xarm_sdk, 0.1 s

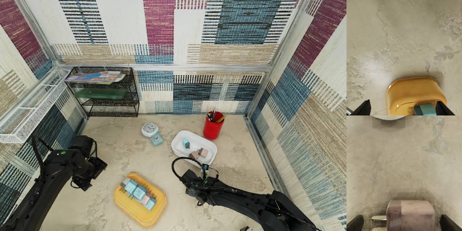R 231 -165 23, 40 -14 -91, -28 -96 2, 84. L 246 302 151, 18 0 -98, 82 -55 15, 74. Camera -44 -18 840, 69 -2 -73, -2 -100 1
right.set_servo_cartesian([231.0, -164.7, 22.8, 178.8, -25.0, -15.8])
right.set_gripper_position(779)
left.set_servo_cartesian([246.3, 302.0, 150.7, 171.2, -5.5, 57.1])
left.set_gripper_position(686)

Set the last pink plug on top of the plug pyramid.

right.set_servo_cartesian([231.4, -166.1, 22.4, 178.7, -25.0, -16.2])
right.set_gripper_position(749)
left.set_servo_cartesian([246.4, 302.0, 150.8, 171.2, -5.5, 57.1])
left.set_gripper_position(689)
